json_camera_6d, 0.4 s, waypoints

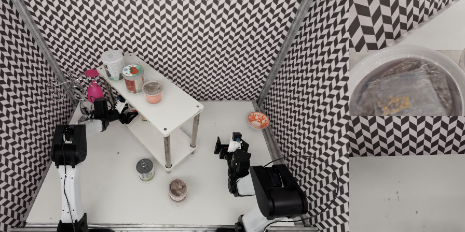R 252 110 890, 3 -64 77, 100 2 -2, 90. L -230 -33 1059, 71 -27 65, 66 59 -47, 69. Camera 883, -1 -64 -77
{"right": {"position": [0.252, 0.110, 0.890], "rotation": [0.004, -0.767, -0.642, 0.999, 0.024, -0.023], "gripper": 0.090}, "left": {"position": [-0.230, -0.033, 1.059], "rotation": [0.257, -0.765, -0.591, 0.656, 0.587, -0.474], "gripper": 0.069}}

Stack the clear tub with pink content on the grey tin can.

{"right": {"position": [0.252, 0.110, 0.890], "rotation": [0.004, -0.766, -0.642, 0.999, 0.024, -0.023], "gripper": 0.090}, "left": {"position": [-0.218, -0.039, 1.067], "rotation": [0.257, -0.777, -0.575, 0.664, 0.574, -0.479], "gripper": 0.068}}
